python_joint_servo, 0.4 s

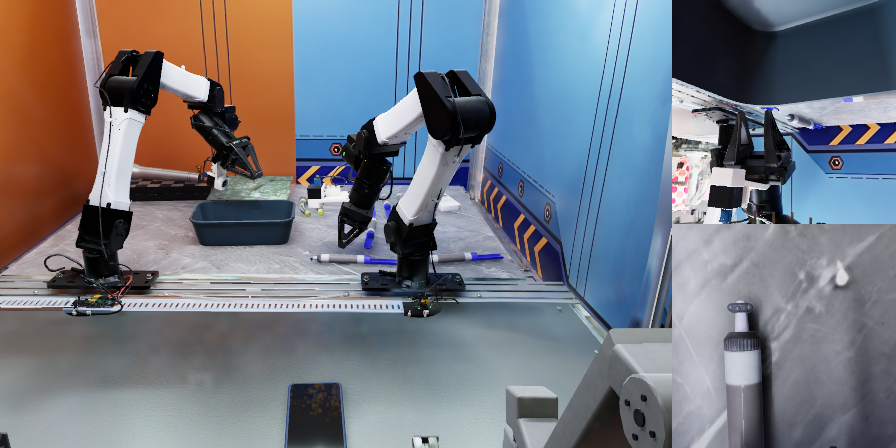R joints 28 61 30 -46 -17 -55, 142 -172 53, 6 37 -93, 99 -10 3, 41. L joints -23 114 94 -74 52 -87, 290 44 160, -32 -70 -63, 91 -41 -2, 24. Camera -976 -165 491, 94 1 -34, 1 -100 0
right.servo_j([0.491, 1.059, 0.527, -0.809, -0.291, -0.955])
right.gripper.move(0.041)
left.servo_j([-0.394, 1.986, 1.633, -1.287, 0.903, -1.512])
left.gripper.move(0.024)

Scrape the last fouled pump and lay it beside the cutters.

right.servo_j([0.507, 1.041, 0.499, -0.832, -0.326, -0.965])
right.gripper.move(0.042)
left.gripper.move(0.000)
